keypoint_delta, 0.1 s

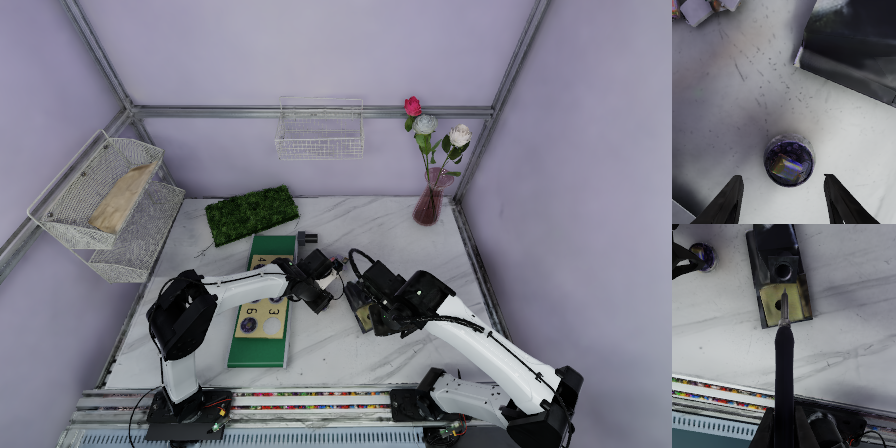R 126 705 277, -3 97 24, 98 -2 21, 13. L -48 847 407, 25 94 23, 67 1 -74, 57. Camera 897, 0 77 63, 100 0 0

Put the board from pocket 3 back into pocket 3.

R505501500511498512486498505 L504515498501501494496500503
